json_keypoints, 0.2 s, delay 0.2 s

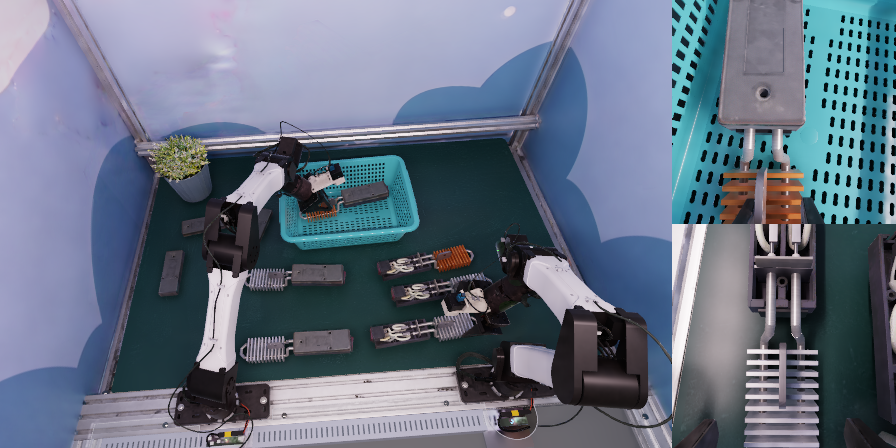R 133 -235 60, -5 52 -85, 99 11 1, 74. L 494 54 53, 9 -61 -78, -98 -20 4, 25. Camera -193 48 936, 57 -1 -82, -7 -100 -3
{"right": {"points": [138.7, -297.3, 162.6, 86.1, -239.7, 60.0, 179.6, -229.6, 60.9]}, "left": {"points": [483.2, 128.0, 146.8, 471.6, 49.9, 53.6, 516.0, 58.9, 51.6]}}

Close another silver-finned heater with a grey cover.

{"right": {"points": [138.8, -297.3, 162.5, 85.7, -239.7, 60.1, 179.8, -229.5, 60.8]}, "left": {"points": [450.9, 159.8, 247.5, 461.4, 82.7, 152.5, 508.2, 105.1, 153.7]}}
